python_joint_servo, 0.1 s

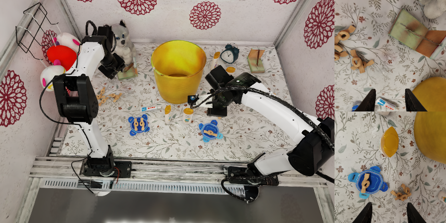R joints 38 82 70 -64 -1 -50, 229 -114 157, 22 19 -96, 98 -2 22, 44. L joints 1 106 93 -63 4 -49, 406 303 143, 25 -5 -97, 73 -65 23, 39. Camera -190 34 873, 49 3 -87, 5 -100 -1
right.servo_j([0.665, 1.423, 1.218, -1.118, -0.023, -0.880])
right.gripper.move(0.044)
left.servo_j([0.010, 1.858, 1.622, -1.091, 0.063, -0.850])
left.gripper.move(0.039)

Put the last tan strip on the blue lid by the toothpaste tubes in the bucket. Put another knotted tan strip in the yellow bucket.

right.servo_j([0.701, 1.486, 1.056, -1.131, -0.011, -1.049])
right.gripper.move(0.043)
left.servo_j([0.094, 1.948, 1.548, -1.144, 0.020, -0.977])
left.gripper.move(0.040)
